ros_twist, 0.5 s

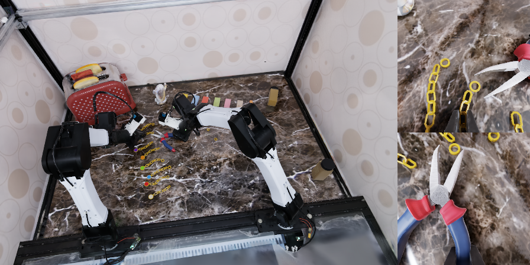R 399 58 16, 21 46 -86, 91 -41 0, 13. L 425 208 13, 46 -62 -64, -81 -59 -1, 8. Camera -178 -2 859, 57 -4 -82, -11 -99 -2

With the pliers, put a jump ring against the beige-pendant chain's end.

right_twist: {linear: {x: 0.005, y: 0.003, z: 0.042}, angular: {x: 0.06, y: -0.07, z: 0.00}}
right_gripper: {position: 0.000}
left_twist: {linear: {x: 0.000, y: 0.000, z: 0.000}, angular: {x: 0.00, y: 0.00, z: 0.00}}
left_gripper: {position: 0.005}
